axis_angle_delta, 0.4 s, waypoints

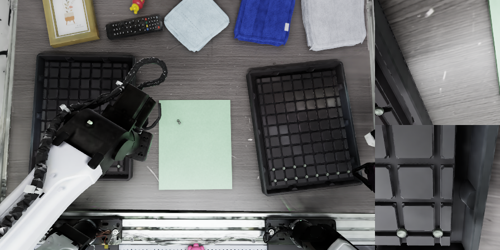R 175 -450 69, -2 1 -100, 12 -99 -1, 29. L 249 157 73, -6 2 -100, -28 -96 -1, 7. Camera 259 27 609, 7 -1 -100, 1 -100 1

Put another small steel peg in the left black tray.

right position: 0.3 -0.1 0.6; rotation: -0.63 -0.69 -0.35 0.7; gripper: 3.0
left position: -1.6 14.3 1.1; rotation: -0.17 -0.41 0.90 6.5; gripper: 0.0
